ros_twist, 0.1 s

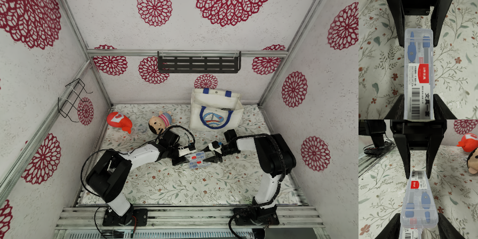R 282 -85 79, -13 95 -27, 99 14 4, 49. L 267 14 85, 13 -67 -73, -99 -15 -4, 36. Camera -128 59 886, 64 -1 -77, -1 -100 0

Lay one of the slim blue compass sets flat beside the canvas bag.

right_twist: {linear: {x: -0.002, y: 0.001, z: 0.003}, angular: {x: 0.00, y: 0.00, z: 0.00}}
right_gripper: {position: 0.049}
left_twist: {linear: {x: 0.000, y: 0.000, z: 0.000}, angular: {x: 0.00, y: 0.00, z: 0.00}}
left_gripper: {position: 0.000}
